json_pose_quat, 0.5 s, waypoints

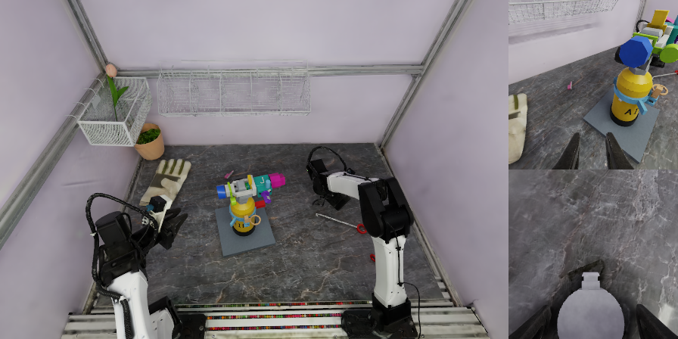R 451 -283 18, 32 -55 -77, -85 -53 2, 82. L 256 272 229, 76 -58 -29, -61 -79 -1, 23. Camera -110 67 878, 63 -2 -77, -2 -100 0
{"right": {"position": [0.451, -0.283, 0.018], "rotation": [0.173, 0.824, -0.454, 0.290], "gripper": 0.082}, "left": {"position": [0.256, 0.272, 0.229], "rotation": [0.186, 0.761, -0.261, 0.564], "gripper": 0.023}}

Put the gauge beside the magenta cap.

{"right": {"position": [0.451, -0.280, 0.018], "rotation": [0.171, 0.826, -0.453, 0.290], "gripper": 0.042}, "left": {"gripper": 0.022}}
